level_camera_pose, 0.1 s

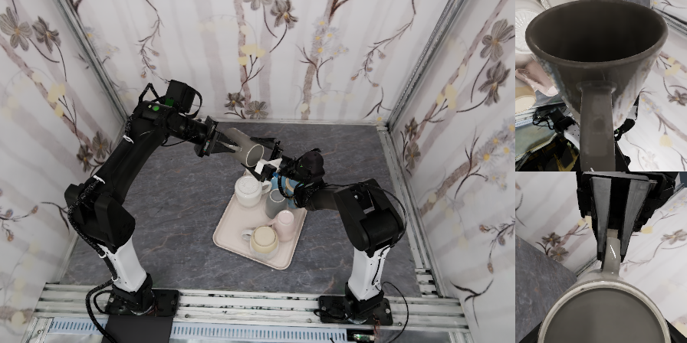R -24 664 522, -92 -17 34, 34 -77 54, 78. L -74 615 505, 83 56 4, 43 -67 60, 14. Camera 921, 0 83 56, 100 0 0
R494666381408483534534423554078 L482654376583556504543433560014

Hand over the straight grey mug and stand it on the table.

R494665380408480534536422552037 L482654376583556504543433560000
